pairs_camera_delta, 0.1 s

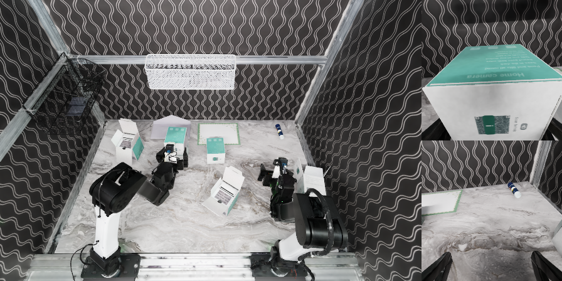R 278 123 933, 6 -57 82, 99 12 1, 92. L -166 44 967, 7 -74 67, 100 7 -2, 92. Camera 895, 1 -63 -78

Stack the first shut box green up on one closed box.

R: position x=+0 y=+0 z=+0 rotation rx=+0.1 ry=+0.0 rz=+0.0 | L: position x=+1 y=-8 z=-10 rotation rx=+2.0 ry=+1.0 rz=-0.7 grip=+1
